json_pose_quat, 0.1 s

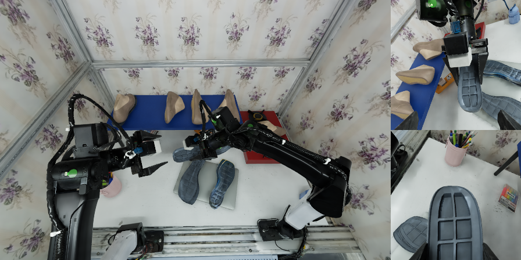R 250 69 269, 4 79 -61, 95 17 28, 53. L 200 167 375, 41 -83 -38, -85 -20 -48, 82. Camera -74 83 789, 64 -6 -76, -8 -100 1
{"right": {"position": [0.250, 0.069, 0.269], "rotation": [0.242, -0.530, -0.725, -0.368], "gripper": 0.053}, "left": {"position": [0.200, 0.167, 0.375], "rotation": [0.156, 0.560, -0.613, 0.535], "gripper": 0.082}}

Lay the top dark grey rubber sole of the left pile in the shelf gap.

{"right": {"position": [0.248, 0.070, 0.300], "rotation": [0.246, -0.493, -0.727, -0.410], "gripper": 0.012}, "left": {"position": [0.209, 0.163, 0.362], "rotation": [0.160, 0.590, -0.602, 0.513], "gripper": 0.081}}
